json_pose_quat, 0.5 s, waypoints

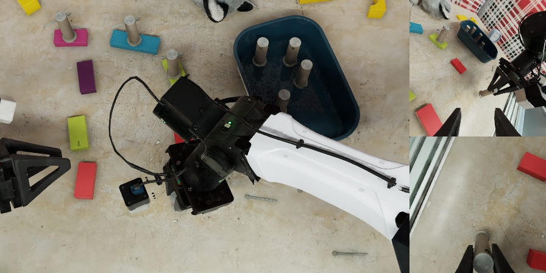R 195 44 84, -16 41 -90, 92 40 2, 20. L 227 209 165, 37 -86 -34, -59 -50 63, 37. Camera -2 0 853, 36 0 -93, 0 -100 0
{"right": {"position": [0.195, 0.044, 0.084], "rotation": [0.185, -0.533, -0.815, -0.131], "gripper": 0.020}, "left": {"position": [0.227, 0.209, 0.165], "rotation": [0.467, 0.800, -0.175, 0.334], "gripper": 0.037}}

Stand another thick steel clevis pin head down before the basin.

{"right": {"position": [0.185, 0.047, 0.060], "rotation": [0.205, -0.521, -0.818, -0.130], "gripper": 0.000}, "left": {"position": [0.224, 0.208, 0.168], "rotation": [0.474, 0.796, -0.172, 0.335], "gripper": 0.038}}
